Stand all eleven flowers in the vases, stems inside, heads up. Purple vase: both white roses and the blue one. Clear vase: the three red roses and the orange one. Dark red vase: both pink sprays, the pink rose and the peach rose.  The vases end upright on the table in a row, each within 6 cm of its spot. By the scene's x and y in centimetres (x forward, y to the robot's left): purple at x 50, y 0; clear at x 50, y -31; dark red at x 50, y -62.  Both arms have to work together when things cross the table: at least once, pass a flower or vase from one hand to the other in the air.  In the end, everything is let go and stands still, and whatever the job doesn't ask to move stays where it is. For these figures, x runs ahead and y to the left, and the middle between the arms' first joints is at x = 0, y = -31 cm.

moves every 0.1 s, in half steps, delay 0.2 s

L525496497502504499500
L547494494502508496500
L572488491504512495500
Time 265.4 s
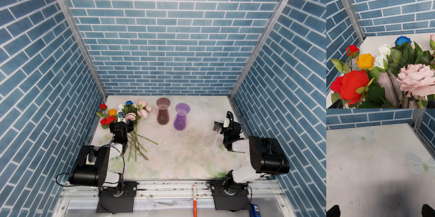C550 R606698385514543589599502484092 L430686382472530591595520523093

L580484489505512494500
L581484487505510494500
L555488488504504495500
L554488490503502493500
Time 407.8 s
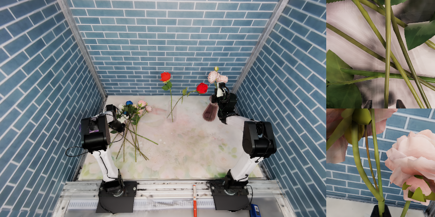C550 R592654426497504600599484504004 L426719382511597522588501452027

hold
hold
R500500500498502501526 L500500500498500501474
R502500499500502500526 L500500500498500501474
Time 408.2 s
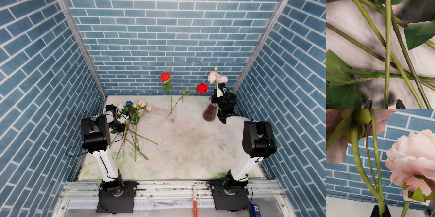C550 R592654426496504600599484504004 L425719382511597522588501452027

R500500500500502500518 L500500500500500500491
R500498500
hold
hold
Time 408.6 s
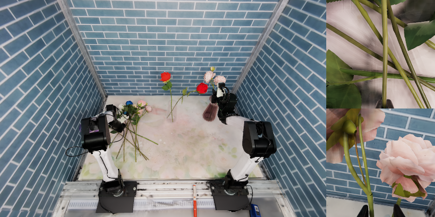C550 R592654426496504600599484504028 L426719382511597522587501452004

R501500477 L500474500
R502498454 L500450500
R501490428499500503500 L500422500
R498466416505498504500 L501396502
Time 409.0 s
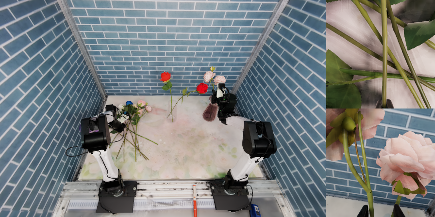C550 R592656424496505600599484504028 L426719382511597522588501452004

R496462413505496504500 L504376502
R496470435504496502500 L504396499
R482476442500488507500 L529414489507504493497
R468482444496482512500 L553428478508508487498
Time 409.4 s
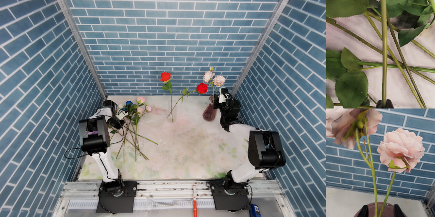C550 R591653412496504600599485504028 L425707383511597522588501452004

R454484434493474515500 L573424476509510482498
R460484450495478511500 L561436482510508483498
R458484456495476513500 L567452478511508480498
R450492459491474516500 L577468471513510476498
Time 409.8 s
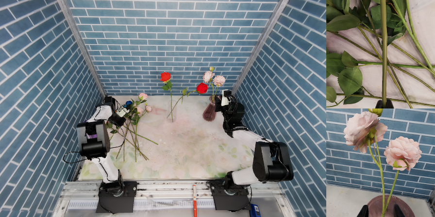C550 R588649403490503599599490510028 L432698381515596524586500449004

R441494451490470517500 L593472465515512473498
R446492457492474513500 L578466482517512476498
R448488456493472515500 L570450488522510475498
R445492456491472516500 L567440485522510475498
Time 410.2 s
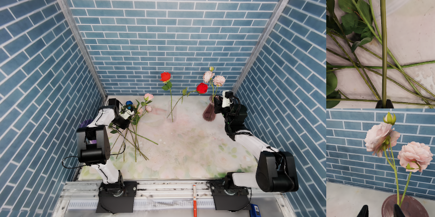C550 R583645396480502598598497520028 L443696375525594524583492445004

R440492449490468517500 L577434471521514474498
R448492456490472514500 L566440476520512476498
R449488455491472516500 L563438471517512476498
R446492454491472516500 L561438465515512475498
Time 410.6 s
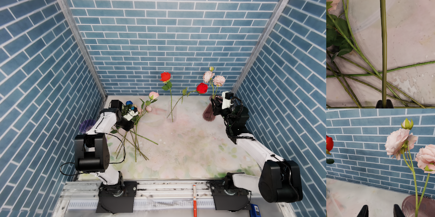C550 R576642390468501595595505532028 L452691371535589529579489440004

R441490446490468517500 L566428459515516473498
R449492455492474513500 L557436463513514476498
R451490454493474515500 L554436458510514476498
R448490453491472516500 L555438450506514477498
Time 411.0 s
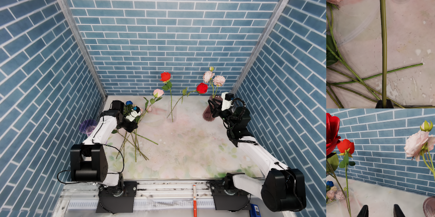C550 R569638384457499590589513543028 L461683366544584532574486435004

R444490447490468517500 L559430442506516474498
R455488456492474513500 L550438449506514477498
R454488454493474515500 L550436449506514477498
R450490452491472516500 L551434447506514477498
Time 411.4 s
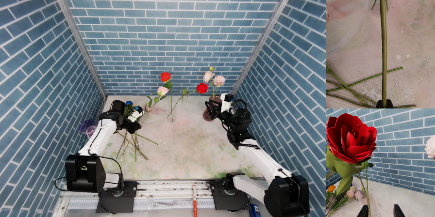C550 R562635377446497584582520553028 L468675360553578532569482430004

R445488446491470516500 L558426443506516474498
R455486453492474513500 L547432453507514478497
R457482452495474513500 L550428456507516475497
R454484451493474515500 L554422458506518474497
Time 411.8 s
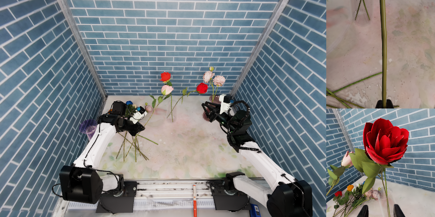C550 R555632371437494577573527562028 L475668353562573530563477425004

R446482447493470517500 L562406457511520470497
R456484455495476513500 L551412465512516475497
R458478454496476515500 L553412468512518472497
R457476449497474517500 L558410472511520470497
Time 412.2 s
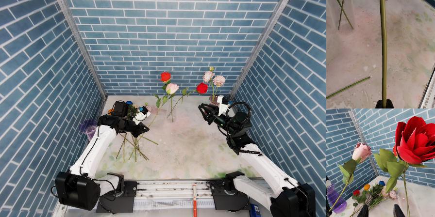C550 R548629364428491569563535570028 L482661348570567525555472421004

R450472442498470518500 L567404470510524466497
R464478455499478513500 L554416480512520472497
R460474452499476516500 L556414490513522469497
R456470448498474518500 L562412498513524466497
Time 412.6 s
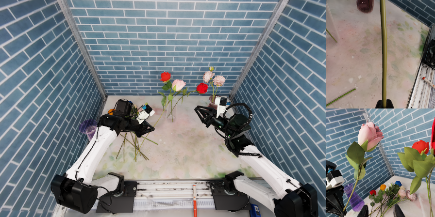C550 R541626357421486560551541576028 L490652343578559519545468417004

R451470444498472518500 L568410499515528465497
R463474453499478516500 L567412505515528465497
R474478467499484513500 L559416508515526465497
R483484475498488508500 L551422511514524468497
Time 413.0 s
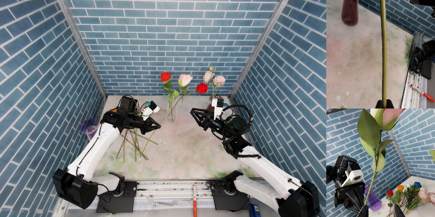C550 R533622350415480549536545581028 L499645343586550511532464413004

R486490483499492506500 L543430506515522473497
R488494486499494506500 L536434502515520475497
R492496491 L529438499516516477497
R495498496 L524442500515514480497
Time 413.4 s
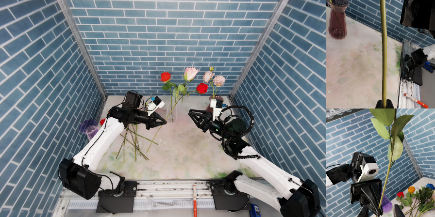C550 R530620346413476543528547583028 L506639346591541504521461410004

L523446501514514481497
L521448502515514483497
L520450501513514484497
L519450499513514484497
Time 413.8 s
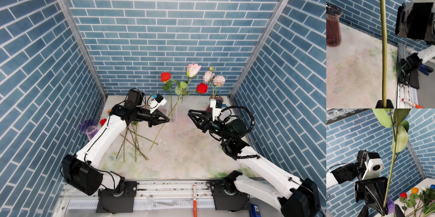C550 R530619345413474542526547584028 L509636347593536500515461409004

L514454495513512484497
L510458493514508485497
L506462491514508488497
L506464491512506489497
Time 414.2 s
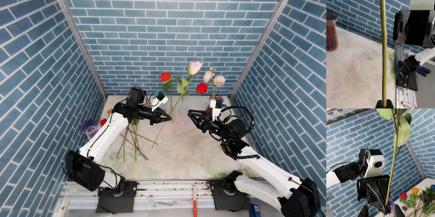C550 R529619345413474542527548584028 L511635348594533497511461409004

L503468491510506490497
L503468491510506490497
L502470492512506492497
L502474492510504493497
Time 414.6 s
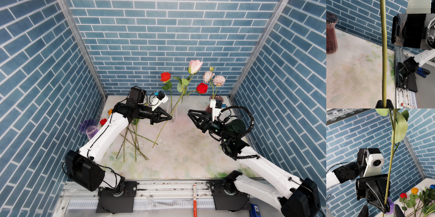C550 R529619345413474543527548584028 L512633348595531497510462408004

L500478493509502496497
L499484496506502498497
L499492498
hold
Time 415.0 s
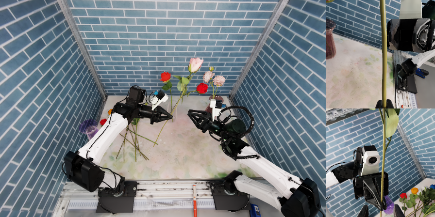C550 R529619345413474543527548584028 L512630347596528496507465407004

L498510501
L498512501
L498512501
L498510501
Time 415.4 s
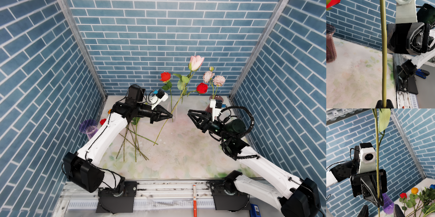C550 R529619345413474543527548584028 L512629347596528496506467406004

L499508503
L499508503
L499506503
L501506504
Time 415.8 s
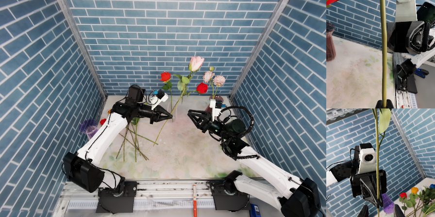C550 R529619345413475543527548583028 L512629346596528496506466406004

L501506504
R489496505 L501506504
R475490510 L501504504
R459480519 L499504503
R454462522
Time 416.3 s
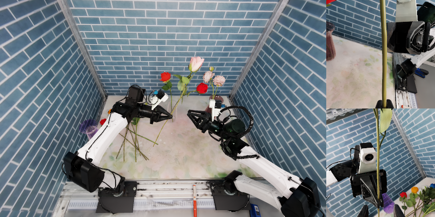C550 R528621345413476542527549583028 L512629346596528496506466406004

R470452516506504505500
R477454516506504505500
R481458515506504505500
R477462516505504504500
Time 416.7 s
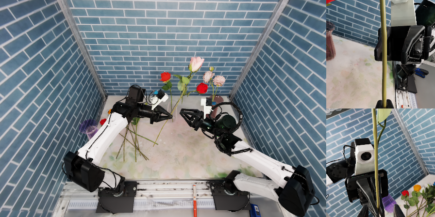C550 R521620348412478541526550583028 L512630347596528495506465406004

R479464512503504505500
R488466508503504505500
R493468507506504505500
R492468510506502505500
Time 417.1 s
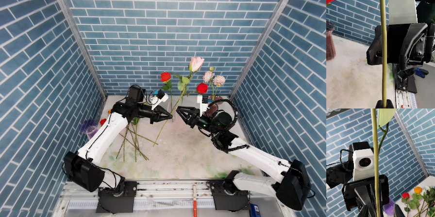C550 R516619350412478542526550582028 L512630347596528495506465406004

R490468510506502505500
R487462506506502505500
R490458502507502507500
R495462503507502507500
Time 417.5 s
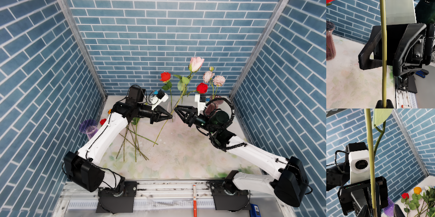C550 R514619351412479542527551582028 L512630347596529496506465406004

R501468504506502505500
R502472503506502505500
R503470501506502505500
R504468499506502505500
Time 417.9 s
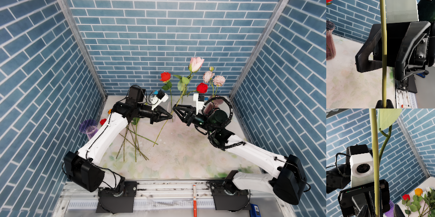C550 R513618352412478542527551582028 L512630347596529496506465406004

R504468499506502505500
R504474499505502504500
R503484501
R502494499
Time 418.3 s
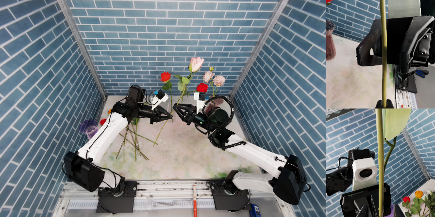C550 R513614352413476542527549583028 L512630347596529496506465406004

hold
hold
hold
R500498500500498500472
R500498500500498500472
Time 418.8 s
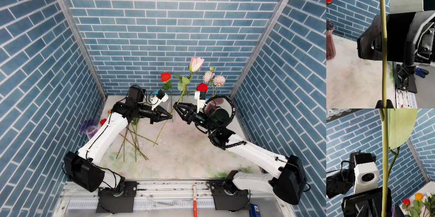C550 R513614352413475543527549583028 L512630347596529496506465406004

R500498500500498500490
R501498497
hold
R499498496
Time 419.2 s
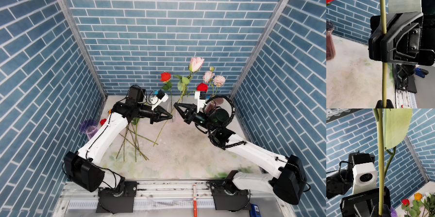C550 R513614352413476543528549583004 L512630347596528495506465406004

R497498495
R497498495
R499498496
R499498496
R499498496
R497498495
R497498495
R498498497
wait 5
L500500500500500500523
L500500500500500500523
L502500499500500500517
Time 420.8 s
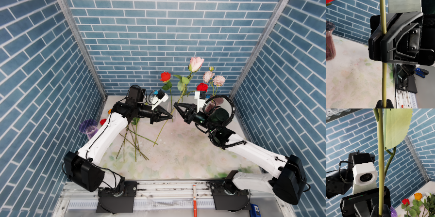C550 R513614352413476543527549583004 L512630347596529496506466406007

R506502508498508501498 L501498497
R505504511497508502498 L501498497
R504504509498508501498 L501496497
R504504509498508501498 L481490496
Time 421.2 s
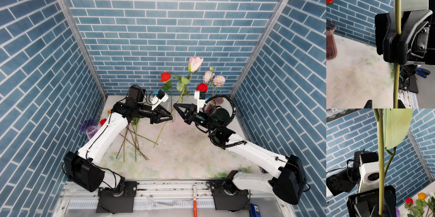C550 R512613351411475539524548585004 L512630347596529497507466406026

R503506508497506499498 L460482499
R503506505 L434474497
R502508503 L418464498499502498500
R501508502 L415468493497504499500
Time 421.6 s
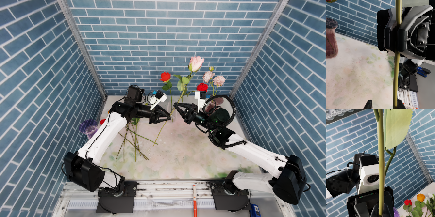C550 R513613352413475541525548584004 L509630348595530498508466406026

R516506506499506496498 L418496494486498507500
R534504510500512493498 L421522494476492514500
R537506511502514492498 L440528491476492514500
R555504523503522486498 L449532494475490517500
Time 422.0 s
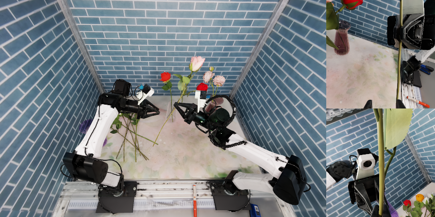C550 R514612352413475543527549583004 L495626352595532503514467407026

R568510531502528482498 L454536500478488520500
R573514535502530479498 L454536508478484520500
R577506534503532476498 L453540513479482522500
R574504534502532474498 L453544516477480523500
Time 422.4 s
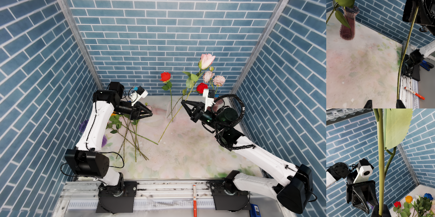C550 R523610354418476551537546581004 L486631353591541506523459412026

R571500536500532476498 L455542516476480522500
R574486534503532476498 L454546518474478523500
R576480532503532476498 L452548519472478522500
R572480530504530478498 L452546519472478522500
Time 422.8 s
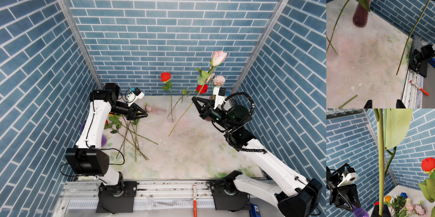C550 R536609359426483565554541573004 L479637356585551511536457417026

R572478530503530476498 L451548517472476522500
R572476530503530476498 L449548518472476522500
R571474529501530477498 L453542516473476521500
R570470531501530477498 L449546518472476522500
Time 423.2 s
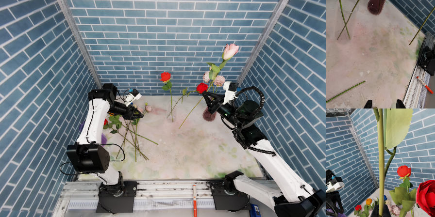C550 R548605364436487576570533564004 L472644359578561514549454426027

R570472534500532476498 L449548518473474524500
R567476536500530476498 L449544518474474523500
R569478540497532475498 L448542519474474523500
R570478541497534475498 L444546524475474524500
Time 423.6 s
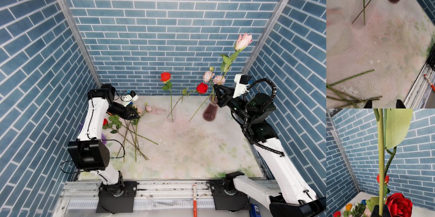C550 R561596369451490587583524550004 L465652363568572515564453439027

R565478540498532477498 L448542524477474523500
R566478542500532476498 L447542525478474525500
R569478547500534476498 L442540525478472525500
R562480544500532478498 L447536525482474523500
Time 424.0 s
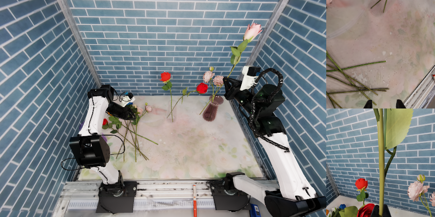C550 R570592374463493593591516537004 L458659365559580514574454450027

R561482550498534477498 L442540525478472525500
R562482557500536476498 L442542525477472526500
R556484553500532478498 L446536523479474522500
R552494564498530480498 L446538520479474522500
